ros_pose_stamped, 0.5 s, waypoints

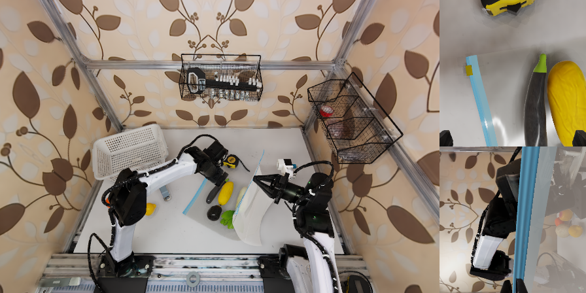R 208 -176 314, 44 90 -3, -1 -3 -100, 3. L 344 -24 112, 31 -16 -94, -60 -80 -6, 92. Camera -114 -57 882, 63 1 -78, 0 -100 -1
right_pose: {position: {x: 0.2083, y: -0.1756, z: 0.3141}, orientation: {x: -0.699, y: 0.163, z: -0.160, w: 0.678}}
right_gripper: {position: 0.0033}
left_pose: {position: {x: 0.3445, y: -0.0238, z: 0.1116}, orientation: {x: 0.933, y: -0.314, z: 0.175, w: 0.028}}
left_gripper: {position: 0.0922}

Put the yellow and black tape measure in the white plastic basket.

right_pose: {position: {x: 0.2081, y: -0.1755, z: 0.3141}, orientation: {x: -0.699, y: 0.162, z: -0.159, w: 0.678}}
right_gripper: {position: 0.0008}
left_pose: {position: {x: 0.4113, y: -0.0571, z: 0.1113}, orientation: {x: 0.890, y: -0.349, z: 0.277, w: 0.102}}
left_gripper: {position: 0.0932}
